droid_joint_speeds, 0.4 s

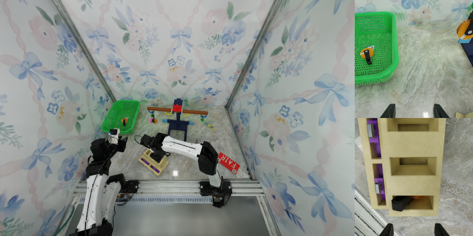R joints 68 112 100 -70 2 11, 163 66 138, 8 11 -99, 83 -56 0, 41. L joints 13 30 32 -29 20 10, 250 300 223, 89 -15 -42, -17 -98 -1, 41. Camera -121 -56 898, 63 0 -78, 0 -100 0

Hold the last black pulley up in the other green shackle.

[0.01, 0.01, -0.23, 0.25, 0.00, 0.01, 0.18, 0.00, 0.00, 0.00, -0.01, -0.01, 0.00, 0.55]
